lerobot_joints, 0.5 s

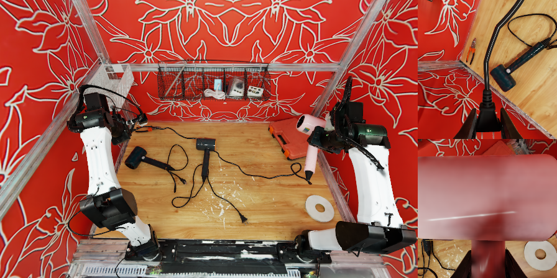R joints -5 79 101 -76 -3 18, 316 -326 331, 59 -1 -81, -32 -92 -22, 33. L joints 21 92 110 -74 12 83, 365 406 325, 59 -1 -81, -74 -41 -54, 27. Camera -151 65 889, 65 1 -76, 1 -100 -1
{"right_j1.pos": -4.8, "right_j2.pos": 79.3, "right_j3.pos": 100.6, "right_j4.pos": -76.0, "right_j5.pos": -3.3, "right_j6.pos": 17.7, "right_grip.pos": 35, "left_j1.pos": 21.2, "left_j2.pos": 92.3, "left_j3.pos": 110.4, "left_j4.pos": -73.9, "left_j5.pos": 12.5, "left_j6.pos": 83.0, "left_grip.pos": 28}

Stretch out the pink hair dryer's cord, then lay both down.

{"right_j1.pos": -4.8, "right_j2.pos": 79.3, "right_j3.pos": 100.6, "right_j4.pos": -76.0, "right_j5.pos": -3.3, "right_j6.pos": 17.7, "right_grip.pos": 0, "left_j1.pos": 21.2, "left_j2.pos": 92.3, "left_j3.pos": 110.4, "left_j4.pos": -73.9, "left_j5.pos": 12.5, "left_j6.pos": 83.0, "left_grip.pos": 0}
